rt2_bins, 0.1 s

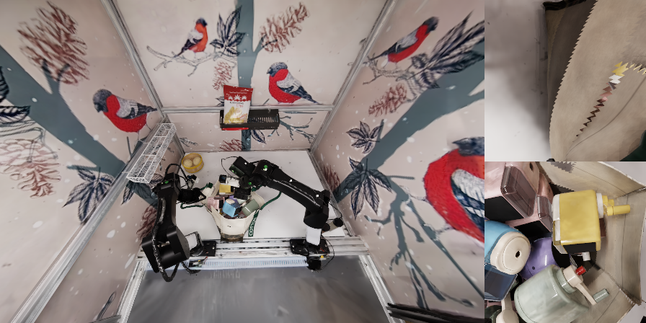R 225 77 278, 28 36 -89, 96 -13 25, 90. L 220 275 177, 25 -55 -79, -6 -83 56, 11. Camera -120 59 884, 65 -1 -76, -2 -100 0

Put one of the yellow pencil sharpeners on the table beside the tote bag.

0 128 129 127 127 128 128 0 128 128 128 128 128 128 241
